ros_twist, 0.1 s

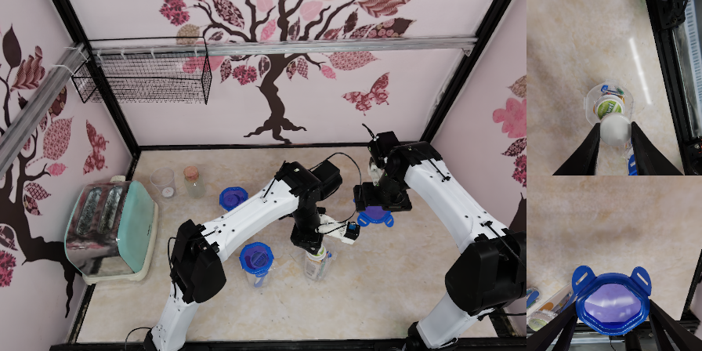R 326 -239 185, 15 0 -99, -3 -100 0, 86. L 231 -68 177, -12 -27 -96, -94 33 3, 40. Camera -125 51 882, 64 1 -77, -1 -100 -2

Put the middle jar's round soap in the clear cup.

right_twist: {linear: {x: -0.046, y: 0.035, z: 0.011}, angular: {x: 0.05, y: 0.08, z: 0.08}}
right_gripper: {position: 0.075}
left_twist: {linear: {x: 0.079, y: 0.050, z: 0.093}, angular: {x: -0.01, y: -0.06, z: 0.43}}
left_gripper: {position: 0.033}
